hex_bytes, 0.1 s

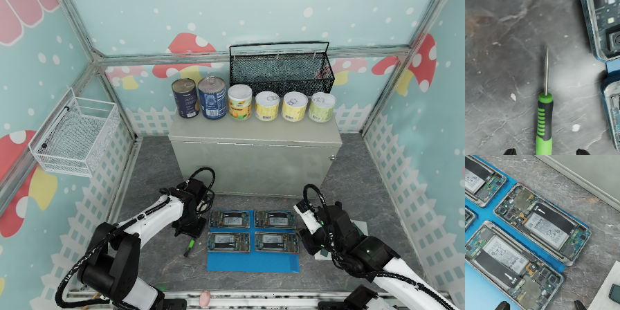R 200 754 301, -36 75 56, 84 0 55, 40. L -164 857 331, 0 100 -1, 93 0 -36, 36. Camera 908, -2 78 62, 100 3 0

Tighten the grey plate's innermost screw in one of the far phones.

80080080080080080093280F8018398008008009E8
